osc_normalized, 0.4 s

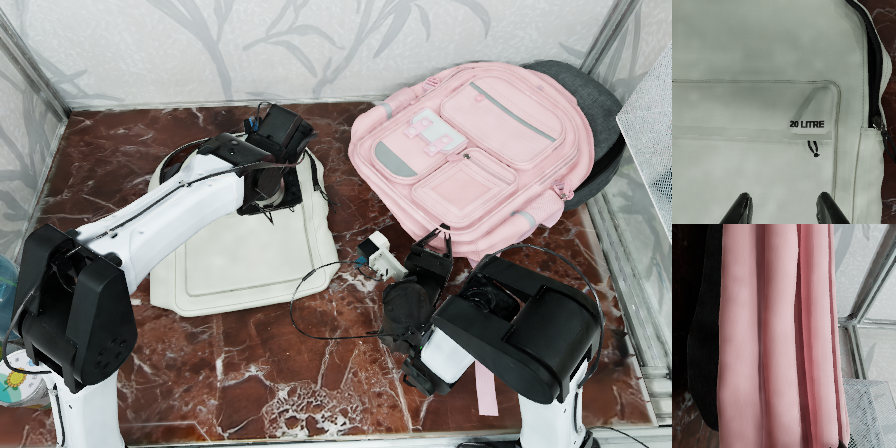R 332 -200 117, 87 -49 -2, 4 3 100, 40. L 430 84 114, 45 7 -89, 18 -98 1, 35. Camera -7 -26 789, 48 0 -87, -4 -100 -2

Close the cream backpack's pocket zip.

[0.003, -0.003, -0.021, -0.002, 0.002, 0.002, 1.00, 0.026, -0.046, -0.030, -0.007, 0.008, 0.009, 0.27]
